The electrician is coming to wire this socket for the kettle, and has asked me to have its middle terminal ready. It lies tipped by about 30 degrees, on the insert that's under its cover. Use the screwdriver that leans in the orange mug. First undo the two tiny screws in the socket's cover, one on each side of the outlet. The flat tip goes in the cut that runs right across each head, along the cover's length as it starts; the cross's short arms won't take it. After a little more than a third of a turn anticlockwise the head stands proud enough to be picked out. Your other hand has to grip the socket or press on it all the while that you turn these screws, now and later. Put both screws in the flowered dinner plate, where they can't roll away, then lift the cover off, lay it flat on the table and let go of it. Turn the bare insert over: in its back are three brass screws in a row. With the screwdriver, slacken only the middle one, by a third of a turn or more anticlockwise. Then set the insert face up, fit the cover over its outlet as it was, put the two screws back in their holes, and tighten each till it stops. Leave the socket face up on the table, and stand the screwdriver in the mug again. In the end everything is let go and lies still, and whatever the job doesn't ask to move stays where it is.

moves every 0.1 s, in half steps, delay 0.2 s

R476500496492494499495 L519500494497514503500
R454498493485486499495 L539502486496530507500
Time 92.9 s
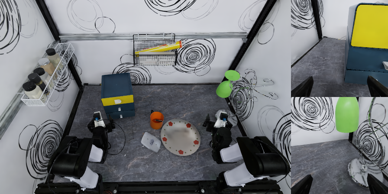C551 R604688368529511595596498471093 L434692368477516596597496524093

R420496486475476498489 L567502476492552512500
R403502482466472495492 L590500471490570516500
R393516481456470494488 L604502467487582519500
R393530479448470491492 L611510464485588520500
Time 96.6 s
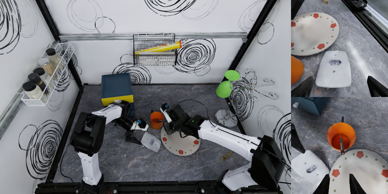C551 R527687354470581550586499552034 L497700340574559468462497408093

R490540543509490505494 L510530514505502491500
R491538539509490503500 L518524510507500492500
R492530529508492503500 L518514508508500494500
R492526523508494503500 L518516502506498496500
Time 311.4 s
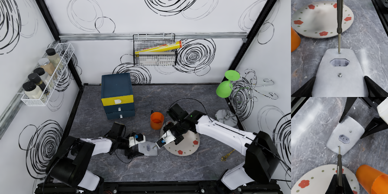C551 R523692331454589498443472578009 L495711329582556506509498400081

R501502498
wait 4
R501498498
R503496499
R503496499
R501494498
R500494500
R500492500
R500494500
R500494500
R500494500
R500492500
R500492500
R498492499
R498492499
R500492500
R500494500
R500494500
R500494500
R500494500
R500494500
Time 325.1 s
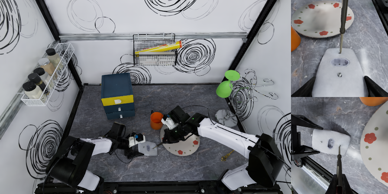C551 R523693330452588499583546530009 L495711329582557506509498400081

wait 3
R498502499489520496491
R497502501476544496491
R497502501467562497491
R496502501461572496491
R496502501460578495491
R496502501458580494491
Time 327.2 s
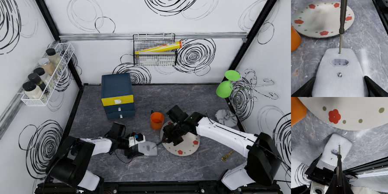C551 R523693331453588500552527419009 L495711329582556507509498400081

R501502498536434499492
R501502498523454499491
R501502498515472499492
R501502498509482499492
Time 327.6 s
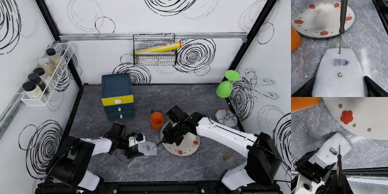C551 R523693331454589499571537440009 L495711329582556507509498400081

R501502498507488498491
R501502498504490499491
R501502498504492499491
hold
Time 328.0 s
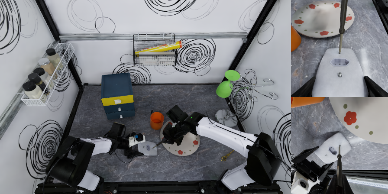C551 R523693331454589499575539447009 L495711329582556507509498400081

hold
hold
hold
R504496499
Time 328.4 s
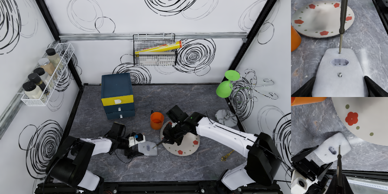C551 R523693331454589499577540450009 L495711329582556507509498400081

R506490500
R511484499
R513478500
R513472500506488500491
R511464499515472501491
R504458501532440500491
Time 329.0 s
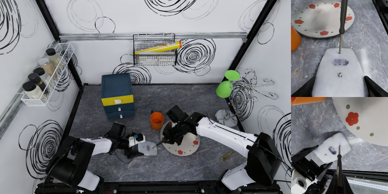C551 R523693331454589499577540451009 L495711329582556507509498400081

R497452503546412501491
R492450504558392503491
R485452508566380505491
R482456509568374506491
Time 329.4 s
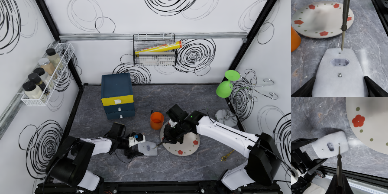C551 R523690330456590497588543481009 L495711329583556506509498400081

R480458510570372505492
R477460511570372505491
R477462511570370506492
R478464514571370507492
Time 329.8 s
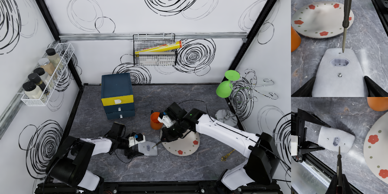C551 R520686329456590496574539555009 L495711329583556506509498400081

R478466516571372507492
R475468513571370507492
R473466512571370507491
R475466513571370507491
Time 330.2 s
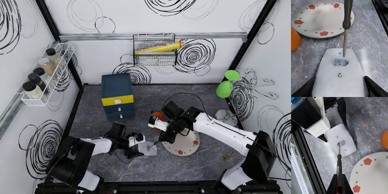C551 R516684329456590496522515596009 L495711329583556506509498400081

R477466513571372507491
R485470512552408507491
R492476512534446505491
R496478511518474504491
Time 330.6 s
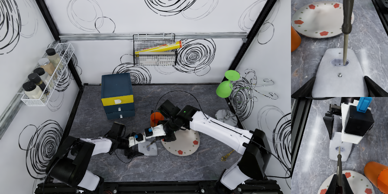C551 R513682329456590496468488594009 L495711329582556506509498400081

R498478512509490503491
R496478511505496504491
R496478511
R499482510
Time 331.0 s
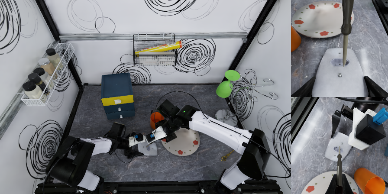C551 R512682329456590497451479585009 L495711329582556506509498400081

R500490506
R502496501
hold
hold
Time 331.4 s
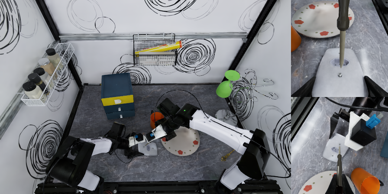C551 R511680330455589498451477584009 L495711329582556507509498400081

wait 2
R499502502
R498506499
R496510499498504499491
R494512498
R494514498
R492516497
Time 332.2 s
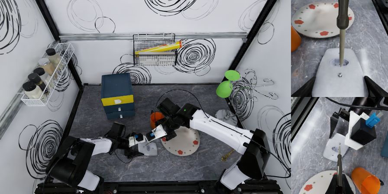C551 R512680330455589498452478585009 L495711329582556507509498400081

R494520498
R494522498
R497522497
R497522495
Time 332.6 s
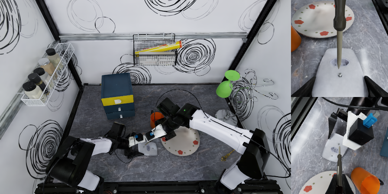C551 R511680331454589498453477585009 L495711329582556507509498400081

R500520494
R500520494
R500518494
R500518494
R500516494
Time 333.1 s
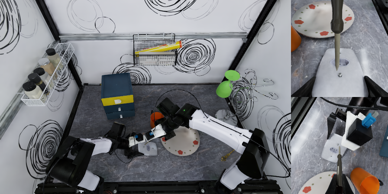C551 R511680331454589498453477585009 L495711329582556507509498400081

R499510496
R498504499
hold
hold
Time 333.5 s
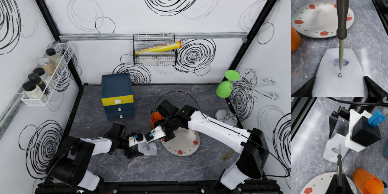C551 R511682330455589498453479586009 L495711329582556507509498400081

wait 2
R499498497
R495500496
R494500498
R496502501
hold
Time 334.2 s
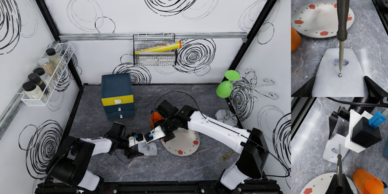C551 R510683330455589498453479585009 L495711329582556507509498400081

R497502501
hold
R497502501
R498504499
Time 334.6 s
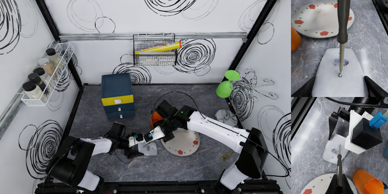C551 R510683330455589498453478585009 L495711329582556507509498400081

R498506499
R500506500
R500506500
R502504501
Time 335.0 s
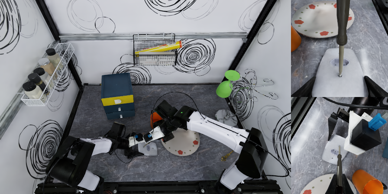C551 R509683330455589498453478585009 L495711329582556507509498400081

hold
hold
hold
hold
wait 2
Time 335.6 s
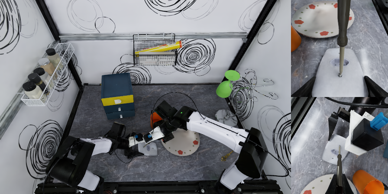C551 R509684330455589498453478585009 L495711329582556507509498400081

R501502503512478502491
R501504503525454502491
R502504501500500500491
R503504499471554499491
R502504501487524500491
R503504503515474501491
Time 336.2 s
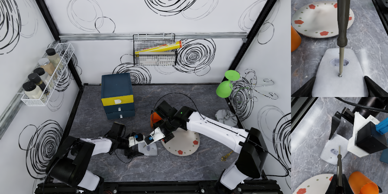C551 R509684330455589498451477584009 L495711329582556507509498400081

R504504501506488500491
R504504501487522500491
R504504501489518501491
R503504503500500500491
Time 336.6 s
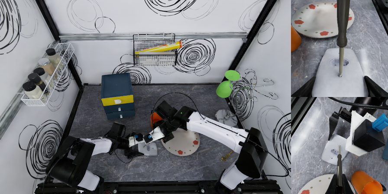C551 R509684330455589498452478585009 L495711329582556507509498400081

R500502500504492501491
R499500497504492501491
R499500497502494501491
hold
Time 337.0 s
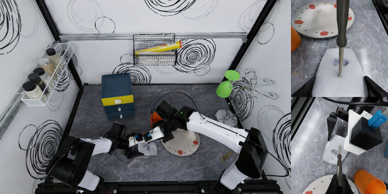C551 R509684330455589498455479587009 L495711329582556507509498400081

hold
hold
R502504501515472501491
R502506501527450501491
R504506501502498501491
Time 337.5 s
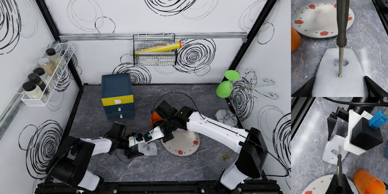C551 R509684330455589498453479586009 L495711329582556507509498400081

R504506499471554499491
R504506501485526499491
R504506501511476499491
R504506501504490499491
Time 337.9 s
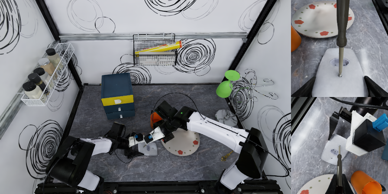C551 R509684330455589498455479587009 L495711329582556507509498400081

R504508501485526499491
R506508502487522500491
R505508504496504499491
R500504500
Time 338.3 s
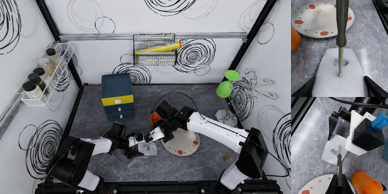C551 R510684330454589498453478585009 L495711329582556507509498400081

R497502497
R497502497
hold
hold
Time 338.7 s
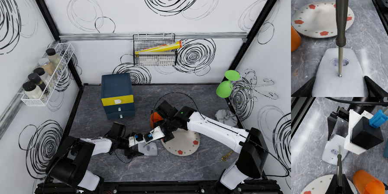C551 R510684330454589498454478586009 L495711329582556507509498400081

hold
R500502500511480499491
R501504503522462499491
R502504501501498498491
R502504501478542497491
R503506503488524498491
R503506503505490497491
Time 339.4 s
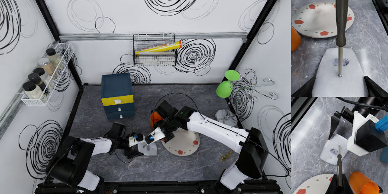C551 R510684330454589498448475582009 L495711329582556507509498400081

R503506503507488498491
R505506504499502497491
R501502503496508499491
R498500499496508499491
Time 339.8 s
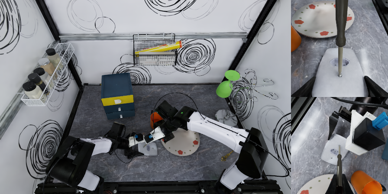C551 R510684330454589498450476583009 L495711329582556507509498400081

R498500499496508499491
R498500499496506499491
R498500499496506499491
R498500499498506499491
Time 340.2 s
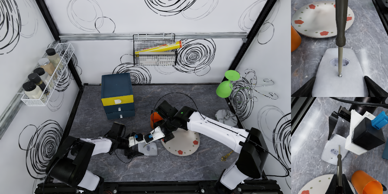C551 R510684330454589498451477584009 L495711329582556507509498400081

R500502500511480499491
R501506503525454500491
R501506503511480499491
R502506501492514497491
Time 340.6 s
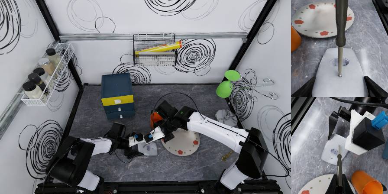C551 R510684330454589498446474580009 L495711329582556507509498400081

R504506501475548498491
R504506501465568497491
R504506501490516499491
R503504503521460501491
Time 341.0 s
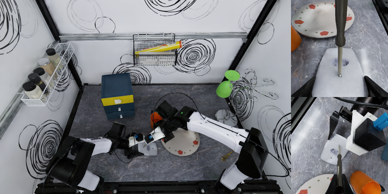C551 R510684330454589498452477585009 L495711329582556507509498400081

R504504501511480499491
R506504502488522498491
R505504504488522498491
R507504504498504499491
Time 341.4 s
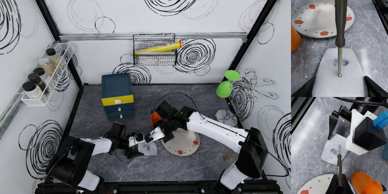C551 R510684330455589498451477584009 L495711329582556507509498400081

R502502501504494499491
R497498497504494499491
hold
hold
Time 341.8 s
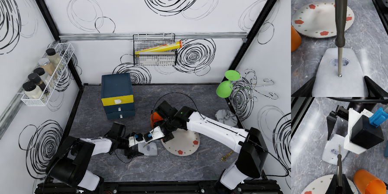C551 R510684330455589498455479587009 L495711329582556507509498400081

hold
hold
R499502497492516499491
R499506497481534500491
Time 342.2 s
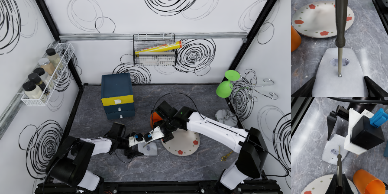C551 R510684330455589498454478586009 L495711329582556507509498400081

R501506498473552499491
R501506496466562499491
R499506496464566501491
R499506496462570500491
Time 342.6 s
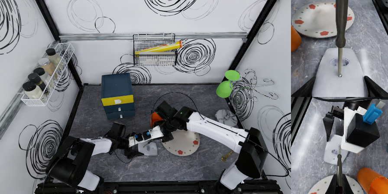C551 R509684330455589498469486594009 L495711329582556507509498400081

R500508494462570500491
R500508494462572500491
R500508494462572500491
R501510492462572500491
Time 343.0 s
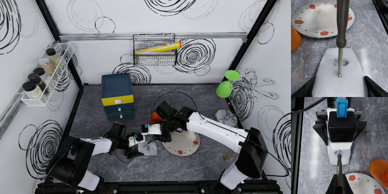C551 R509684330455589498496500600009 L495711329582556507509498400081

R500508494462572500491
R498508493462570500491
R498510493462570500491
R498510493462570500491
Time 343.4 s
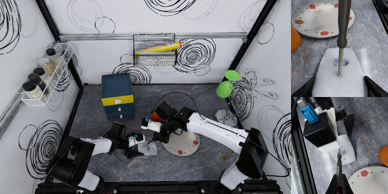C551 R509684330455589498532518593009 L495711329582556507509498400081

R499506497464572501491
R499506497462572500491
R499504497462572500491
R499502497462572500491
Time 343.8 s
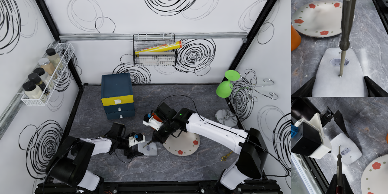C551 R509685330455589498560531574009 L495711329582557507509498400081

R499502497464572501491
R496502499465572499491
R498502499473552499491
R498502499483534501491
